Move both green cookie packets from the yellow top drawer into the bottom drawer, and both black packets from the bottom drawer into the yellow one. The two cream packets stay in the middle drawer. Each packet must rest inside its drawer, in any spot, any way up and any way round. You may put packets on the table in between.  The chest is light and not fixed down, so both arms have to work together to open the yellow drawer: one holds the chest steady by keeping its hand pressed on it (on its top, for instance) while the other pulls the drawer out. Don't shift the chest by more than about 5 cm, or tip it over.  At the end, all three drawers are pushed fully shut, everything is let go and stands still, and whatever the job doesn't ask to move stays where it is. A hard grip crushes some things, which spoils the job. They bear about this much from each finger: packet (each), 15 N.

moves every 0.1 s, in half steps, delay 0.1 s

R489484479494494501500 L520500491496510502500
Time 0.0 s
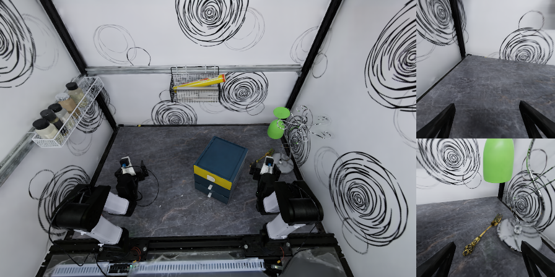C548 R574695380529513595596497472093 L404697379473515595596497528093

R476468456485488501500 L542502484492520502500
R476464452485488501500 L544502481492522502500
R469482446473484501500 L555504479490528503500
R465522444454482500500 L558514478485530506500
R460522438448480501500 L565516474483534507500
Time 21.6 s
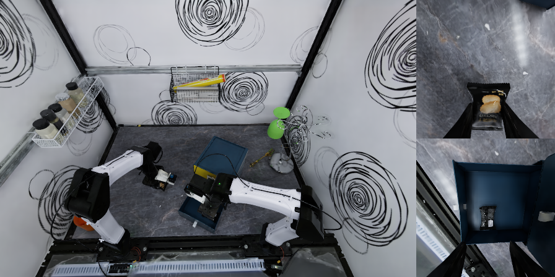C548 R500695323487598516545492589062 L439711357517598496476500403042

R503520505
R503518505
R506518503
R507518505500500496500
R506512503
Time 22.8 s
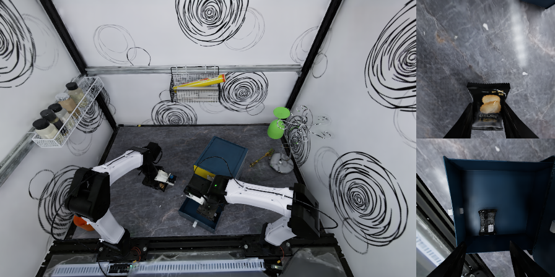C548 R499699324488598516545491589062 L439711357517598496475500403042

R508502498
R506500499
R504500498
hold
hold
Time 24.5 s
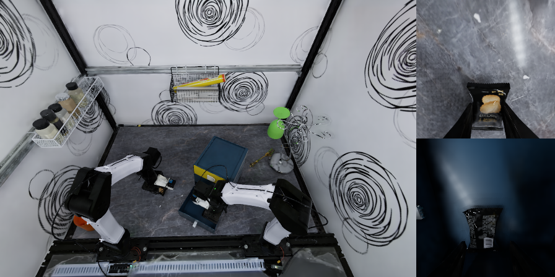C548 R506722324495600505544497590061 L437721354517598495476500403042

R476526502499498512495 L510536522510500497500
R478512501499498510495 L508518519508502498515
R483506498498498508495 L508510514506502499515
R483506498498498508495 L505508509503502501509
R484506495495498507495 L505508504
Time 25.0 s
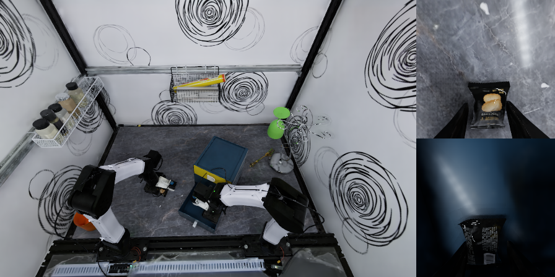C548 R505723325493600507544497590053 L438723356518598499476504403056

R485506494495498507495 L504508503
R487506493495498507495 L504508503
R487506493494498506495 L502506504
R489506492494498506495
R488506491494498506495 L500502504
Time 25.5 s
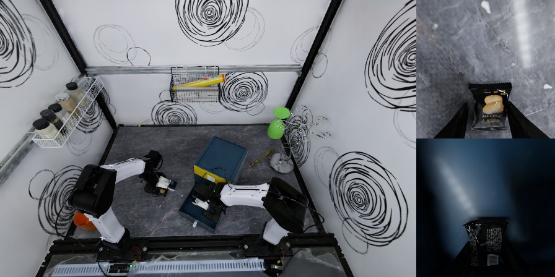C548 R505723326492599507544497590044 L438724356518598499476503403056

R490506490496498505495
R490506490495498503495
R493506490495500503495
R493506488495500503495
R494506489495500503500
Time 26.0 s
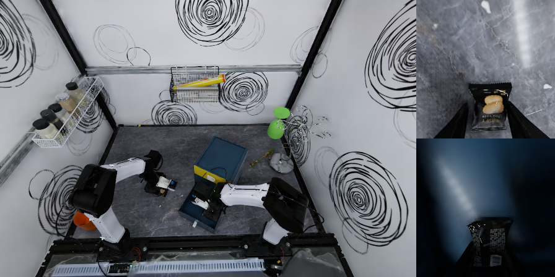C548 R504723326491599508545497589036 L438724356518598498476503403056

R494506489495500503500
R494506489494500501500
R496506488494500501500
R494478489494500501500 L499470498
R494448489494498501500 L499440498
R494406489494498501500 L501398497
R495368498 L501362490
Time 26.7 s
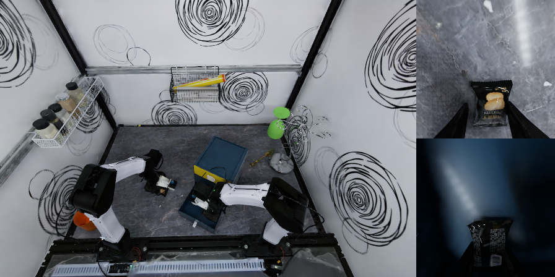C548 R504720325492600503544500590036 L438720358516599499476503403056

R498354501 L501348481
R511360499 L497354470
R523410492499500494500 L494404460490498499500
R529450491500500491500 L491448455487498500500
R527474492501500493500 L492474456488498499500
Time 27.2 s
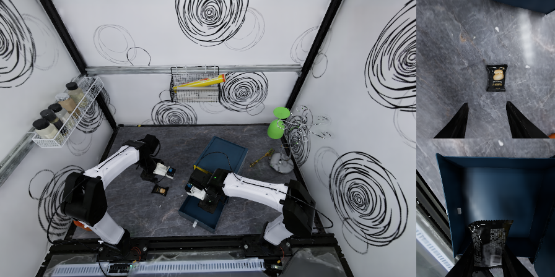C548 R500701325488599504544502590036 L439700360517598502476506403056

R519476497 L496478468492498498500
R512476501 L498478476
R508476502 L498478480
R505478504 L500478484
R501482506 L501484490
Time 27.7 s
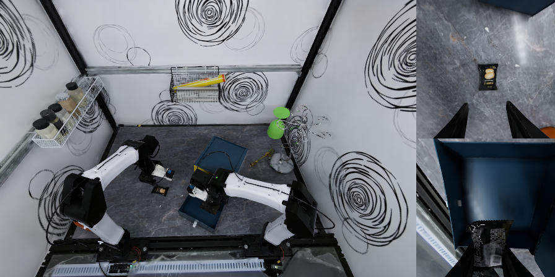C548 R503699324490599503544502590036 L438698357516599499476503403056

R499490507 L504490495
R498496505 L504496500
R500500504 L504498503
L502498504
L502500504
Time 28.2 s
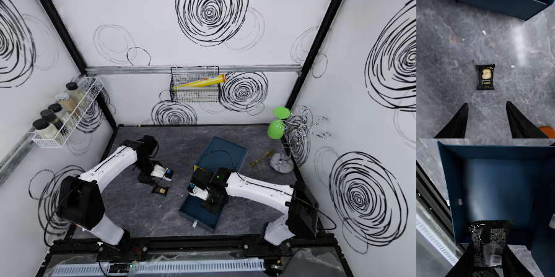C548 R503698325490599504544501590036 L438697355518598498476503403056

L500500504
L500500504
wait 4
R525498487 L515492494502492495500
R551498472 L527484487501482488500
R551500472 L526484488501482488500
R566506467 L531482481500478487500
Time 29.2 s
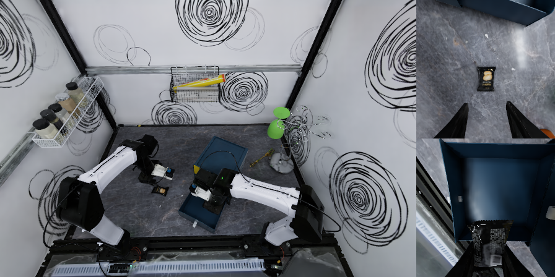C548 R507696322487599506544500590036 L440694355521598501482505402056

R573512463495500491500 L533484477499474485500
R591516453493500490500 L539484472498470483500
R595512449493500492500 L543484470497468481500
R596512450493502492500 L542484473496466480500
R595514449493502490500 L543486474496466480500
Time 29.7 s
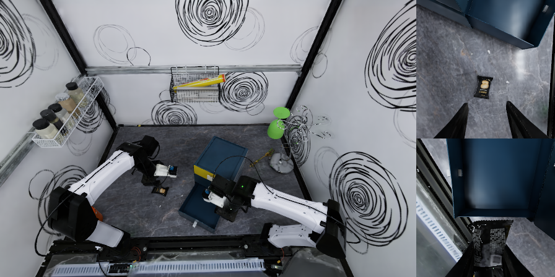C548 R520694315485599508543500590036 L447689351530595505498506400056

R599518456492504489500 L542486477496464480500
R602522461492504489500 L544484476496464480500
R603524467492504489500 L543484479496464480500
R598532488492506489500 L545486482498464480500
R591538508491506491500 L546486484498462480500
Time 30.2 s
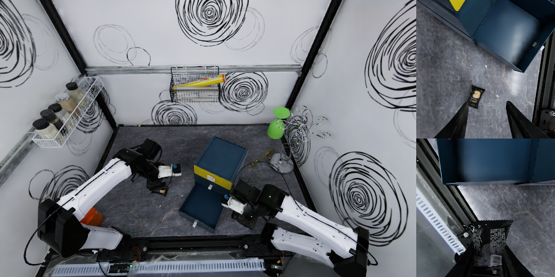C548 R538695312485598512549497587036 L455685345540591511518504402056

R581544520489506492500 L545488487501462481500
R562546530489500497500 L545488491504460482500
R544544540492494502500 L546490496505460484500
R533544553494492506500 L544490501506458485500
R529546562498494508500 L544492506509456486500
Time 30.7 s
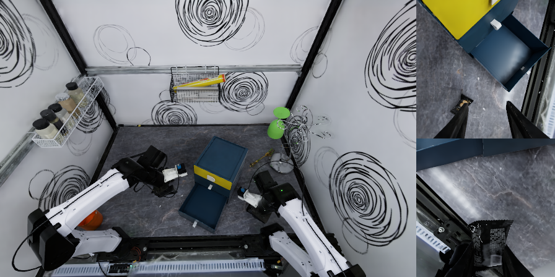C548 R555702322492599510562497578036 L466681339547586520538501407056

R527546567500498509500 L545492508510454485500
R528546569503500510500 L546492509513454486500
R526544570503504510500 L554488512516448484507
R526544570503506510500 L562486514518442483507
R516558546498502505500 L569486515520436482506
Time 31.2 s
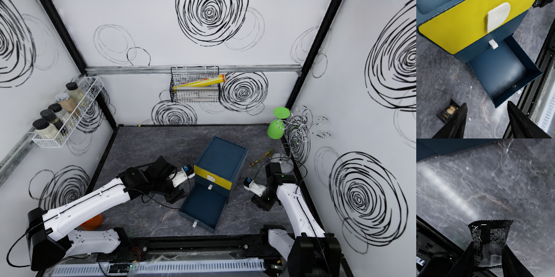C548 R563710335491599509567499575036 L477679334547582533556501417063

R506570524493500504500 L572488520522432481500
R495572507495498503500 L572488525524428480505
R492574498495500503500 L576476527526428477500
R491556496 L571464530527432474500
R494542497 L562464530527436474500
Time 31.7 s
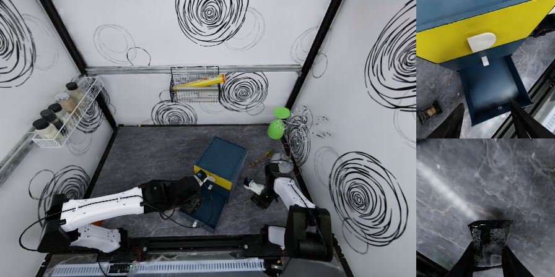C548 R563721338491599508566500575036 L492679331538576552579503438068

R495526496497502504520 L535472531522452481500
R495520491495502503520 L513480529517466486500
R494518485493502504512 L500484530515476490500
R494516481490502503500 L500486525514484492500
R495516478490502503500 L501488522513488495500
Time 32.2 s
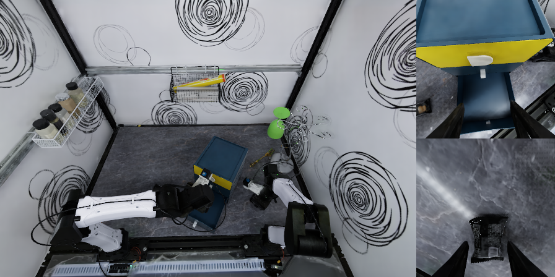C548 R563722340491599510566498575056 L495678333534572561587501450068

R495516478490502503500 L502488520512490496500
R494484481490502503500 L501492515511492499500
R495450487495502503500 L501496511507494501500
R496446493 L501500506
R496428500502502504500
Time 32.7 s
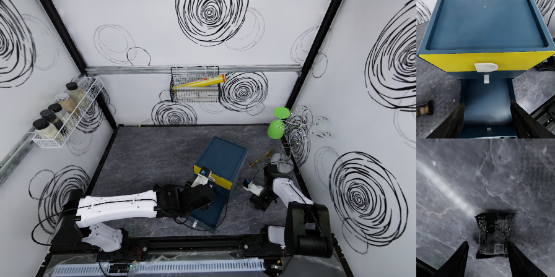C548 R563717338491599508566499575056 L495677335532568566589503454068

R494422494500504504500
R492406493499506507500 L504498498
R492424493501504506500 L503498496
R487424489501508511500
R483424486503510514500
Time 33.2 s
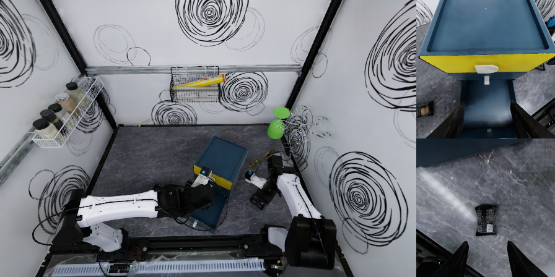C548 R563705339491599511566498575056 L496676335532568566589502454068

R481406494510514518500
R483422498510512515500
R481424494510514518500
R478422494510514519500
R479406500516516521500
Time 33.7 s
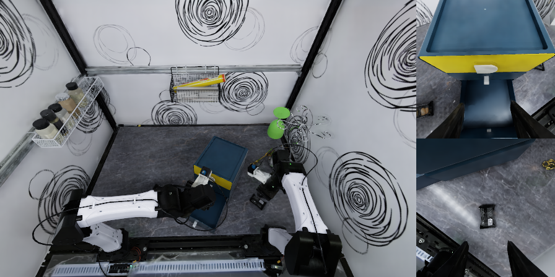C548 R561688340485597520572497570056 L496676335532568566589502454068

R480420502515514519500
R477422503513514520496
R472422504511514521500
R470408512516516521500
R473426510514514517500
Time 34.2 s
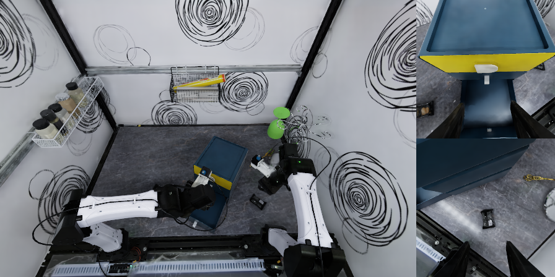C548 R558673342479592532577495563052 L495676335532568566589503454068

R463436520511512517500
R453442530510512518500
R444430544512512518500
R461442537513514516500
R459458550511514512500
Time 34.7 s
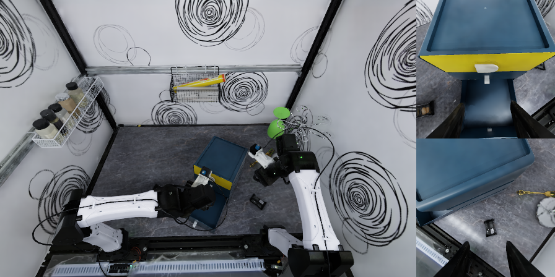C548 R550663347474589537580498560052 L495676335532568566589503454068

R453472560507512510500
R441470575510508506500
R460470565512510505500
R464476567512512505500
R458476570511512503500
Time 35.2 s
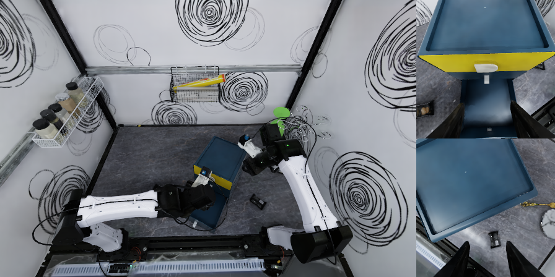C548 R541663355473589536580501559052 L496676335532568566589503454068

R444478582511508503500
R456480569511508503500
R460482569513510502500
R457480571513510502500
R447478579514506504500
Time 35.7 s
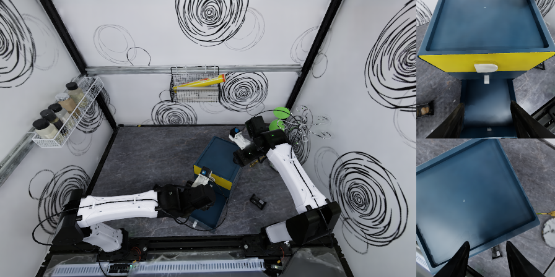C548 R530663368473590536581501559052 L496676335532568566589503454068

R456482569512506505500
R469496553511506503500
R481504540511506503500
R482508535511506503500
R487514530509504504500
